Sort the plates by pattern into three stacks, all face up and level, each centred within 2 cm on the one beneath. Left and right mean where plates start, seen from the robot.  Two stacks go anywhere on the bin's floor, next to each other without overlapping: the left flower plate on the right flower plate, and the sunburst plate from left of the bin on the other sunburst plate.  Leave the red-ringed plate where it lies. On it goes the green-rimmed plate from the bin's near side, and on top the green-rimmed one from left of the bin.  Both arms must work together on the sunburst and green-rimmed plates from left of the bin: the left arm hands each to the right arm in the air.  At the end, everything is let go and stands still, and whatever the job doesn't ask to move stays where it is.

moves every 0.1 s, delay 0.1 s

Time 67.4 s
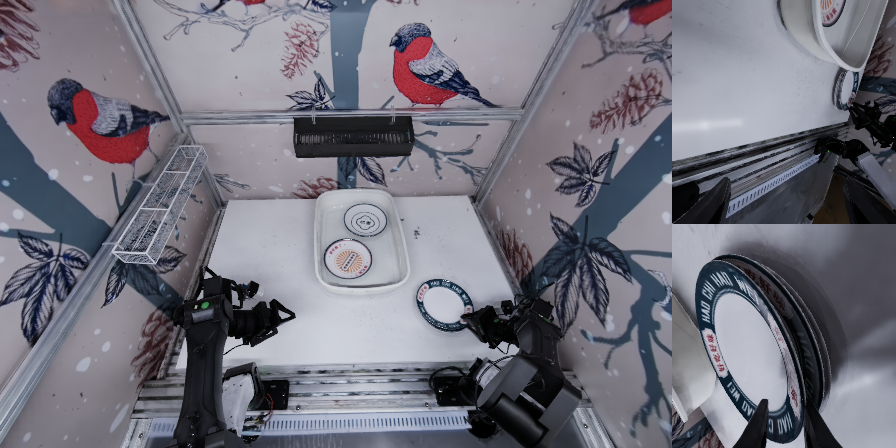C549 R600708329463578550543563435025 L466679317570568524565427521079

R501499503503499499500
R501499503
R500499503
R500499502
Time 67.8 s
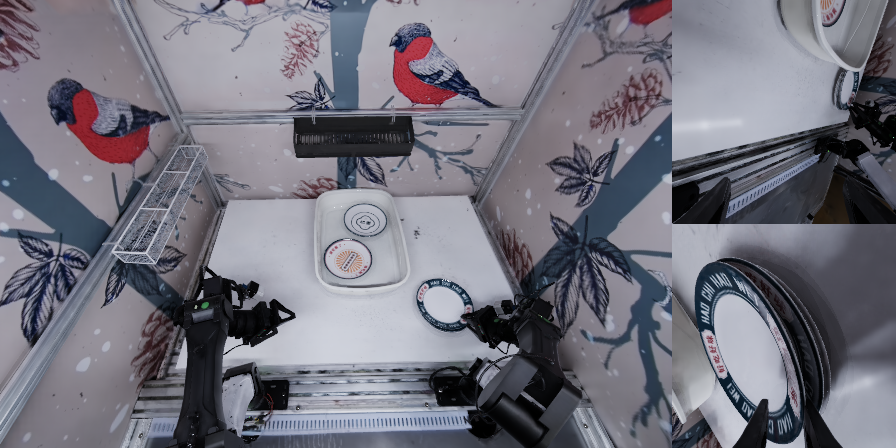C549 R600708330463578551544563435025 L466679317570568524565427521079

hold
hold
hold
hold
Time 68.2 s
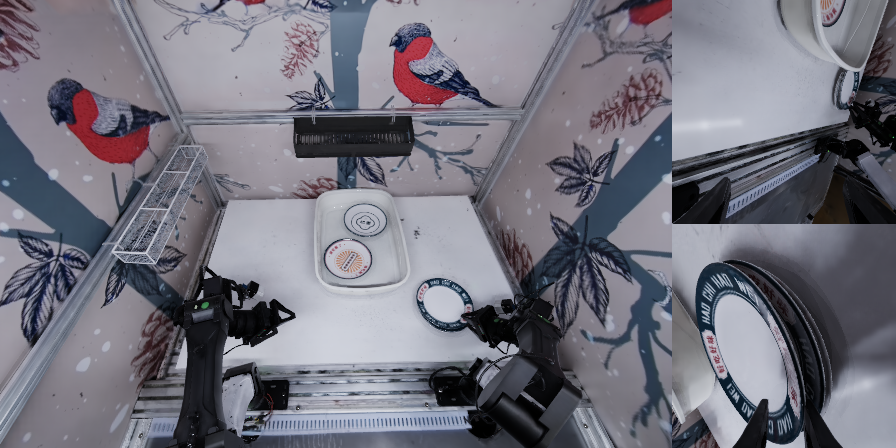C549 R600708330463577551544563437025 L466679317570568524565427521079

hold
R498499496499499501500
R497497491499498502500
R498491483497498503500
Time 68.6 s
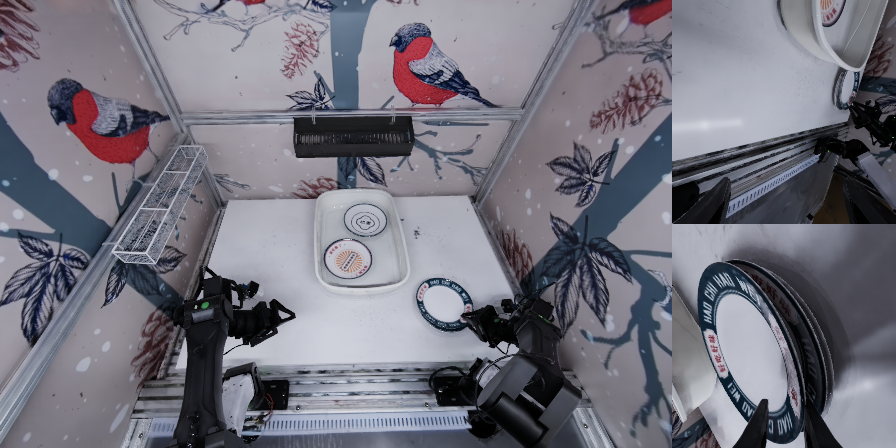C549 R600708330463577552544564437025 L466679317570568524565427521079

R500485478495498503500
R505470477491498500500
R507459476488498498500
R508454477485498494528
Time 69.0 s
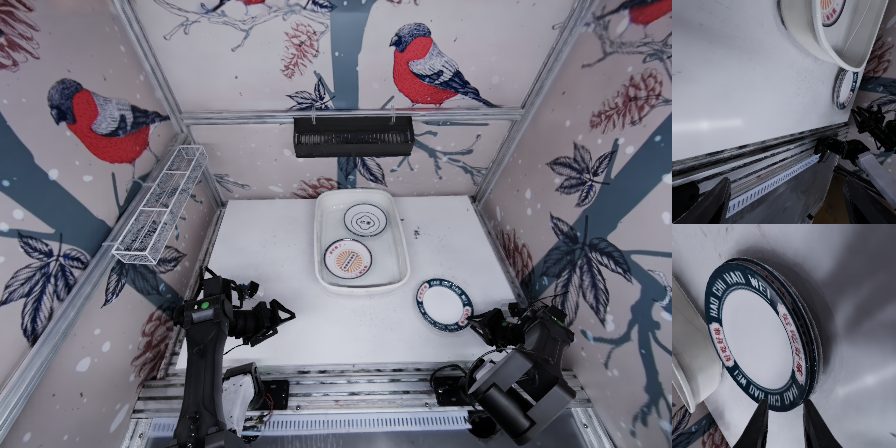C549 R603700326463577552543564436025 L466679317570568524565427521079

R508456475483499492528
R505467479485499492540
R505477483488500493528
R501491485490500496515
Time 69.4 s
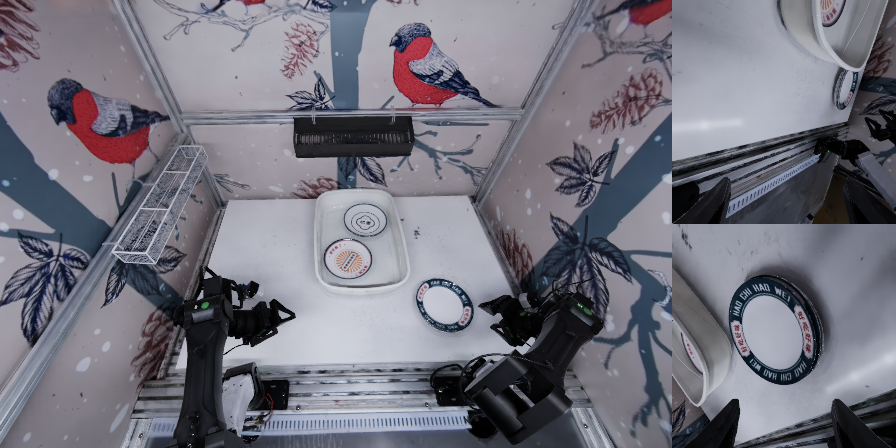C549 R607687325469582548548557433072 L466679317570568524565427521079

R500497487491500497500
R500500489492500498500
R501500490493500497500
R502499491494500497500
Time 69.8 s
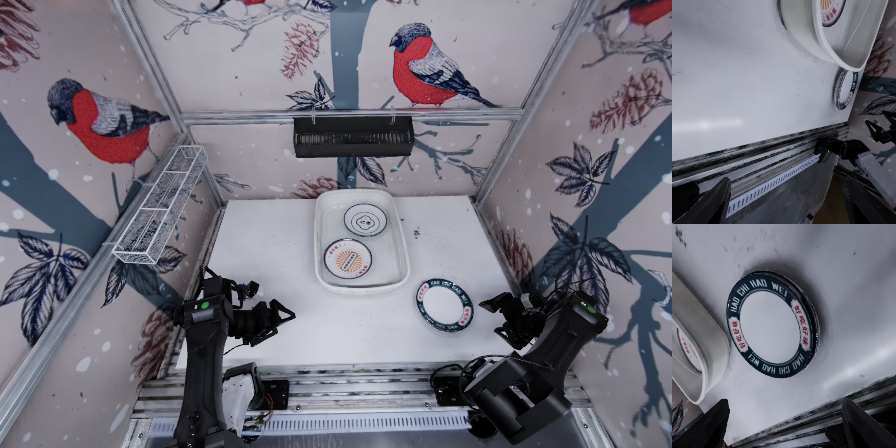C549 R607686323469584545548555431080 L466679317570568524565427521079

R502499492494500497500
R502499493495500497500
R501500495497500498500
R501501497
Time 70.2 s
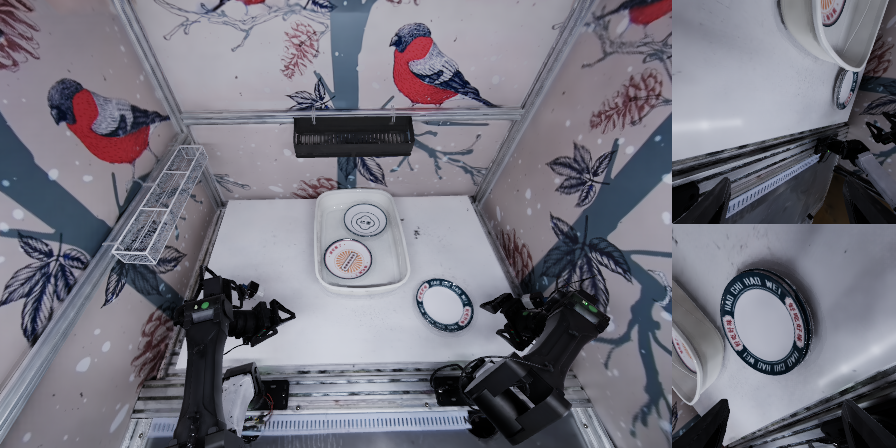C549 R607686322471586542549551430080 L466679317570568523565427521079

hold
hold
hold
hold
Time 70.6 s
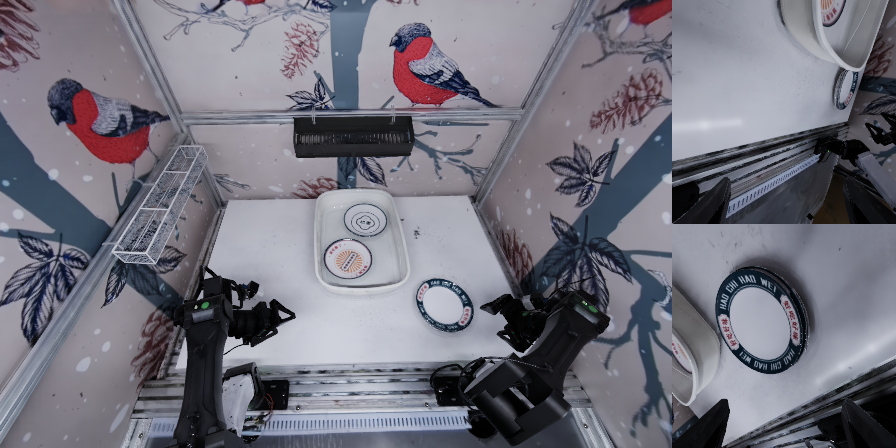C549 R607686321472587541550550429080 L466679317570568523565427521079

hold
hold
hold
hold
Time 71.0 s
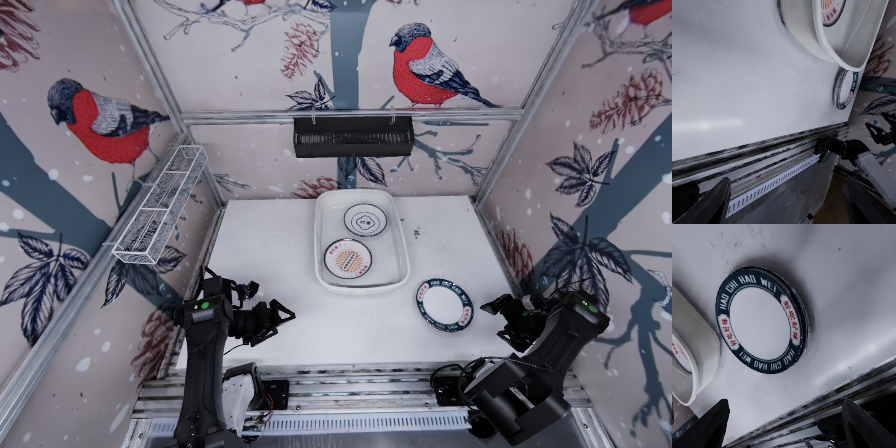C549 R607686321472587541550550429080 L466679317570568523565427521079

hold
hold
hold
hold
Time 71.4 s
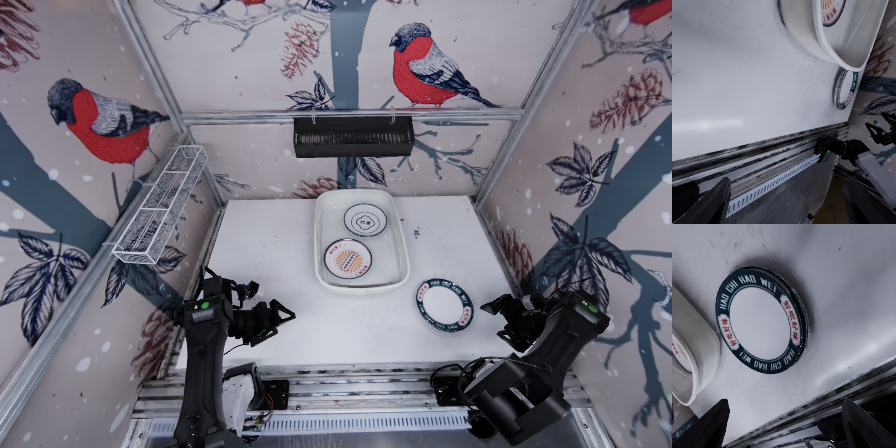C549 R607686321472587541550550429080 L466679317570568523565427521079

hold
hold
hold
hold
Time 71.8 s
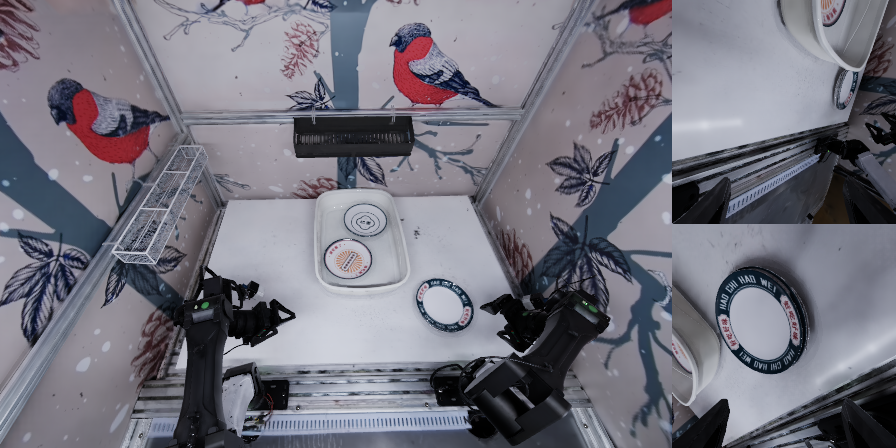C549 R607686321471587541550550429080 L466679317570568523565427521079

done
